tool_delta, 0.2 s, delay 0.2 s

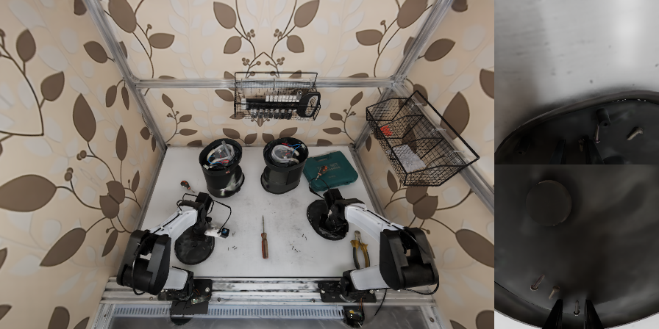R 331 891 313, -1 100 -1, 90 1 -44, 16. L -200 888 300, 0 100 -3, -16 -3 -99, 16. Camera 909, -1 79 61, 100 2 0

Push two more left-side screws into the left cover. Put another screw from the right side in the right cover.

R495494470499501483499 L518500469504499480500
